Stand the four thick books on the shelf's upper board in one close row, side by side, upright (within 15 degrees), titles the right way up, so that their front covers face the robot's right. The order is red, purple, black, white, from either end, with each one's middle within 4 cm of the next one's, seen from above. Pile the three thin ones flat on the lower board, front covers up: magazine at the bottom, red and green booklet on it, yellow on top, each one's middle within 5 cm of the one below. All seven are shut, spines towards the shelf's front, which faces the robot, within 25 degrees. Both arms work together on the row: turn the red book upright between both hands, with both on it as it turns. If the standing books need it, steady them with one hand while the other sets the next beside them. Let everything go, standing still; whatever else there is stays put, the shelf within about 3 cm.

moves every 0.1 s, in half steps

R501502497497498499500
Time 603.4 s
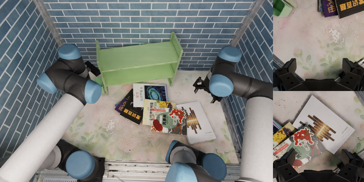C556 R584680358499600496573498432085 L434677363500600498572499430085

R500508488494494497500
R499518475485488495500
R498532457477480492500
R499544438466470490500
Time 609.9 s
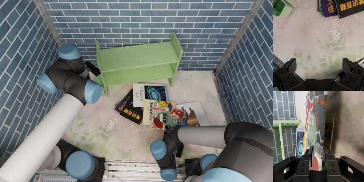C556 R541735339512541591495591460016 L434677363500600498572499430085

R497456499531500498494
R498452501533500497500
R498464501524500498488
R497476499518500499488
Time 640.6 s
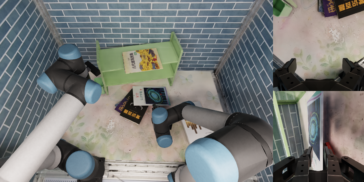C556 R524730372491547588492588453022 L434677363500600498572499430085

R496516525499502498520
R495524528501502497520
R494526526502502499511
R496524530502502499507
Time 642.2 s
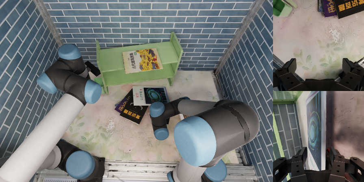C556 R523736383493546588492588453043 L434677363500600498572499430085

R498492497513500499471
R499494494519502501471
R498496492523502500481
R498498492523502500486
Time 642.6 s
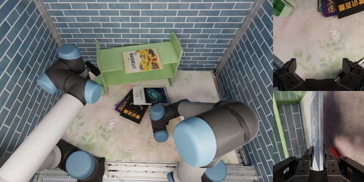C556 R523735383493540591491591460016 L434677363500600498572499430085

R499496494530502499495
R500492496535504501500
R500494496530502499486
R500498496521502500486
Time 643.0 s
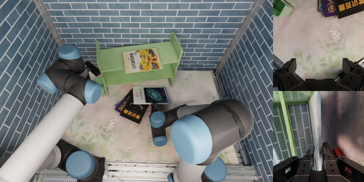C556 R522734383494528596490595472014 L434677363500600498572499430085

R499504494512500500487
R499508494
R500508496502500499495
R500508496501500497495
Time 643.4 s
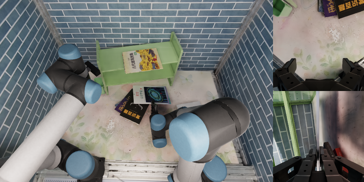C556 R523734383494524597490596475005 L434677363500600498572499430085

R500506496501500497495
R498504497
R498504497
hold
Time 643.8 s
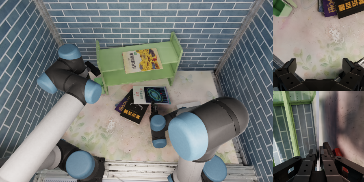C556 R523734382494524597490597476005 L434677363500600498572499430085

hold
hold
hold
R505484476506500499495
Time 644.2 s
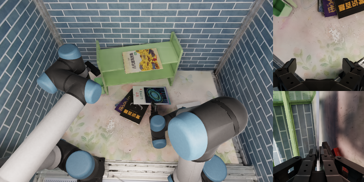C556 R522735382494524597491597476005 L434677363500600498572499430085

R508466454514500496495
R511440422523498491495
R510416397531498489495
R485392402532492488495
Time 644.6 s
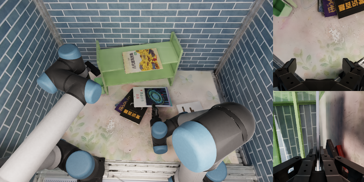C556 R523730376495518598494598481005 L434677363500600498572499430085

R460376415531488489495
R429368442523482491495
R406362462518480492495
R421394479511484496495
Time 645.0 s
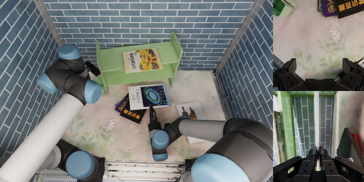C556 R516715366489507599500600493005 L434677363500600498572499430085

R443422489508488498495
R466452497504494500495
R481472499
R492482502
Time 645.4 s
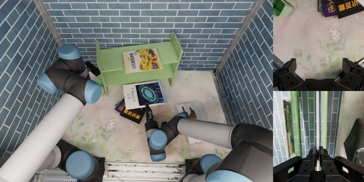C556 R511708364485505599501600495005 L434677363500600498572499430085

R495486503
R498490504
R499494503
hold
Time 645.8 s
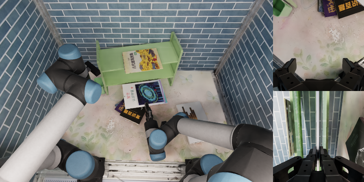C556 R510707365485504599501600496005 L434677363500600498572499430085

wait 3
R492500523
R471500582497500499495
R450500665495500499495
R440508747492502498495
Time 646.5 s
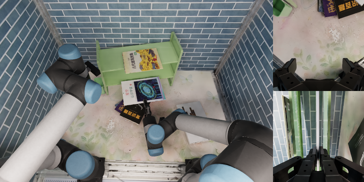C556 R508706370485504599500600496005 L434677363500600498572499430085

R452510717494502497495
R465522751492502498495
R482530748492502498495
R494532721493502500495
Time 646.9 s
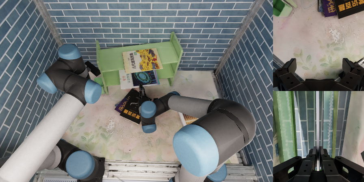C556 R502707403486508599501600493005 L434677363500600498572499430085

R499528662
R504522602
R503516554
R502512527
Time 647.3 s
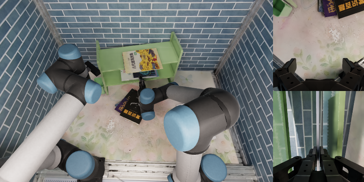C556 R502709418487509599501600491005 L434677363500600498572499430085

R500510512
R500508504
R501506502
R500504500
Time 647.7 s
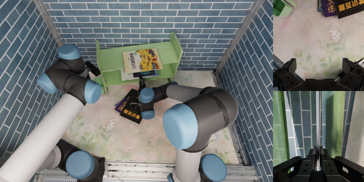C556 R502710420487509599501600491005 L434677363500600498572499430085

hold
hold
R499500498495500499495
R499498498487500498495
